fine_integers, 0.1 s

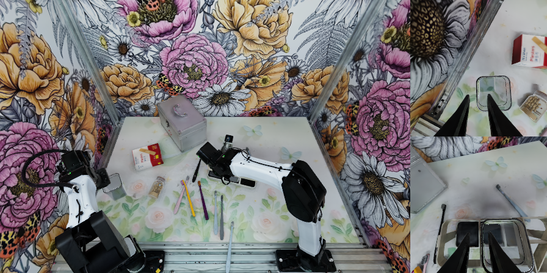R 368 -36 123, 66 -21 -72, -30 -96 1, 31. L 257 475 142, 44 22 -87, 46 -89 1, 30. Camera -140 55 883, 65 0 -76, 0 -100 0
36767,-3600,12296,27801,-4155,11121,3149,25726,47499,14209,-28507,-6899,-7559,3025

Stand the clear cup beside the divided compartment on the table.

36405,-3981,11498,27759,-3998,10876,3159,26002,47590,16879,-28280,-6841,-8086,3164
